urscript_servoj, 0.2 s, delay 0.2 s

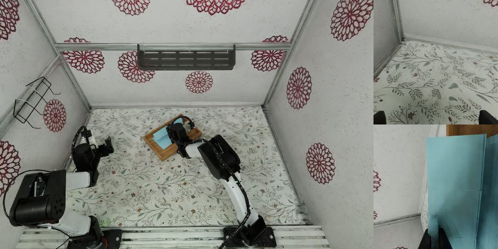R joints 35 136 82 33 10 90, 532 30 65, 86 39 -33, -26 -21 -94, 8. L joints 8 89 24 47 -2 -6, 399 363 121, 94 15 -29, 18 -98 9, 92. Camera -134 -55 875, 64 -1 -77, -1 -100 0
servoj([0.6074, 2.3821, 1.4335, 0.5842, 0.1697, 1.5687]) # right
rq_move(232) # right
servoj([0.1398, 1.5515, 0.4255, 0.8150, -0.0270, -0.0979]) # left
rq_move(0) # left

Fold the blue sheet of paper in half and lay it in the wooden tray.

servoj([0.6040, 2.3095, 1.3358, 0.6590, 0.1674, 1.5667]) # right
rq_move(255) # right
